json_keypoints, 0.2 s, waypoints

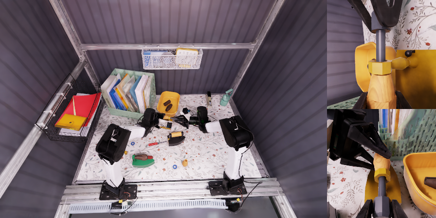R 417 -54 102, 29 93 -24, 95 -30 -1, 21. L 441 40 102, 66 -58 -47, -48 15 -86, 32. Camera -118 57 883, 63 -2 -78, -4 -100 0
{"right": {"points": [381.7, -165.1, 130.5, 397.2, -47.8, 101.8, 436.4, -60.3, 101.5]}, "left": {"points": [362.0, 110.1, 158.8, 428.9, 44.4, 79.5, 454.0, 36.5, 124.2]}}

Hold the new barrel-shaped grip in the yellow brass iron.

{"right": {"points": [391.9, -163.2, 129.0, 402.2, -44.3, 109.7, 427.2, -52.2, 96.4]}, "left": {"points": [360.9, 109.1, 159.0, 429.8, 42.0, 84.5, 449.6, 35.5, 119.9]}}
